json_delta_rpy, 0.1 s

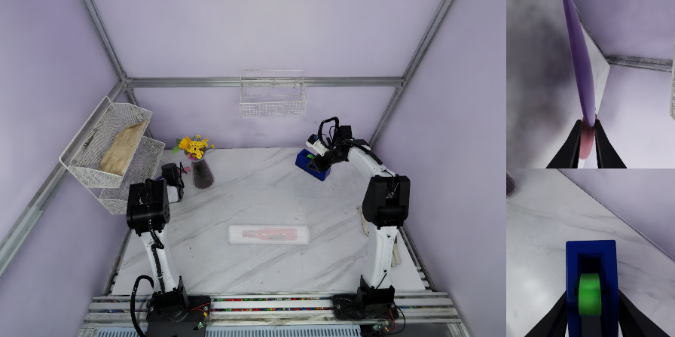R 536 -209 126, 41 48 -78, 74 -67 -2, 59. L 545 436 42, 80 35 -49, 42 25 87, 19. Camera -128 65 882, 64 -1 -77, -1 -100 0

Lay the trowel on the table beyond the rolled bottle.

{"right": {"grip": 0.19}, "left": {"position": {"x": -16.4, "y": -0.8, "z": 2.5}, "rotation": {"roll": -0.6, "pitch": -0.6, "yaw": 3.2}, "grip": 0.00}}
